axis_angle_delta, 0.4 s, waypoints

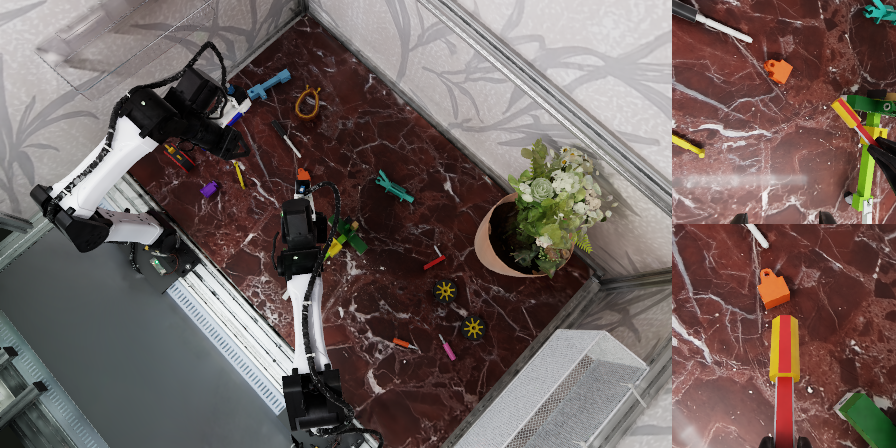R 301 75 133, 41 44 -80, 72 -69 -1, 9. L 287 262 244, 35 -33 -88, 18 -90 41, 32. Camera 179 -152 1166, 15 15 -98, 71 -70 0

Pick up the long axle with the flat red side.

right position: -0.5 -12.3 7.9; rotation: 0.53 0.16 0.83 29.1; gripper: 0.0
left position: 0.9 -7.2 1.6; rotation: -0.12 -0.23 -0.96 29.2; gripper: 3.2
